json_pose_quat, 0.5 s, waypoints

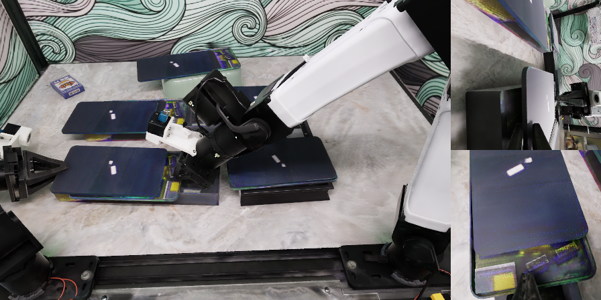R 179 75 58, 16 66 -73, 97 -25 -1, 0. L 203 312 58, 43 -85 -32, -10 -39 91, 10. Camera -218 -13 508, 71 -1 -70, -3 -100 -2
{"right": {"position": [0.179, 0.075, 0.058], "rotation": [0.229, -0.736, -0.568, -0.287], "gripper": 0.000}, "left": {"position": [0.203, 0.312, 0.058], "rotation": [0.545, 0.808, 0.080, 0.210], "gripper": 0.010}}

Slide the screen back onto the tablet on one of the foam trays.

{"right": {"position": [0.186, 0.084, 0.088], "rotation": [0.241, -0.724, -0.563, -0.316]}, "left": {"position": [0.201, 0.306, 0.060], "rotation": [0.498, 0.838, 0.064, 0.214], "gripper": 0.022}}
